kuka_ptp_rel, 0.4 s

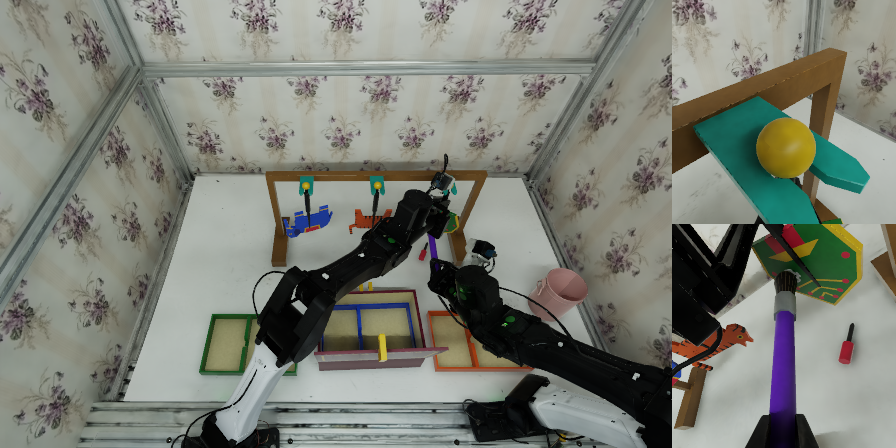R joints 33 61 25 10 23 52, 312 -183 159, 91 11 -39, -16 -78 -60, 15. L joints -49 134 112 9 0 -1, 445 -221 220, 64 -74 -22, -76 -65 0, 12. Camera -109 95 891, 61 -6 -79, -10 -99 0

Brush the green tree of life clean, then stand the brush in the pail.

R: PTP_REL {A1 -0.06, A2 0.96, A3 0.76, A4 0.30, A5 -0.06, A6 -0.03}
R: GRIP(0.0)
L: GRIP(0.0)
